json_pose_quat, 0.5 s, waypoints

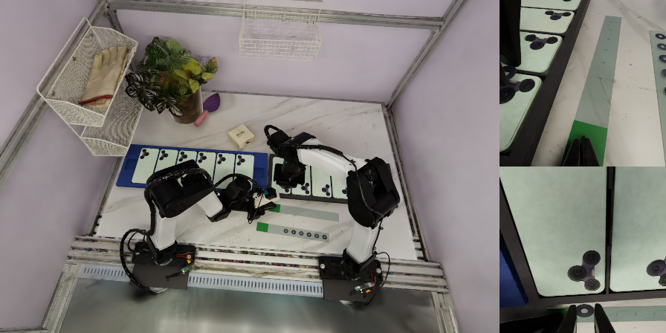R 263 -89 57, -2 -1 -100, -8 -100 1, 13. L 195 -45 14, 16 -86 -48, -99 -17 -1, 2. Camera -158 34 919, 49 1 -87, 7 -100 2
{"right": {"position": [0.263, -0.089, 0.057], "rotation": [0.006, 0.999, -0.038, -0.010], "gripper": 0.013}, "left": {"position": [0.195, -0.045, 0.014], "rotation": [0.325, 0.656, -0.556, 0.394], "gripper": 0.002}}

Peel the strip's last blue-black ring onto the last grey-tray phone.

{"right": {"position": [0.277, -0.083, 0.060], "rotation": [-0.003, 0.999, -0.038, -0.003], "gripper": 0.006}, "left": {"position": [0.194, -0.043, 0.006], "rotation": [0.320, 0.665, -0.556, 0.382]}}
